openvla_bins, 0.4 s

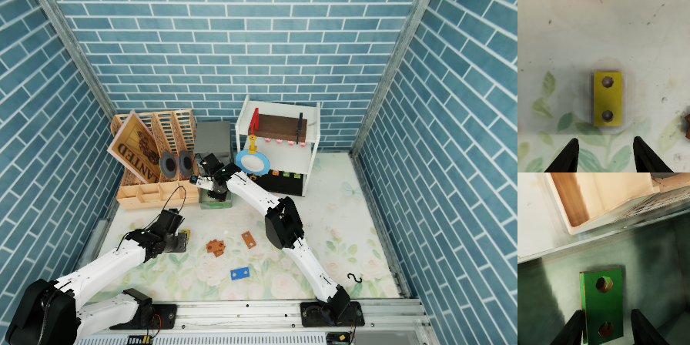R -174 78 981, -29 28 92, 20 -92 34, 45. L -301 259 874, -1 26 97, 100 -1 1, 51. Camera 894, 1 -64 -77

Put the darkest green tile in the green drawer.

128 128 128 128 128 128 122 128 128 128 128 128 128 141
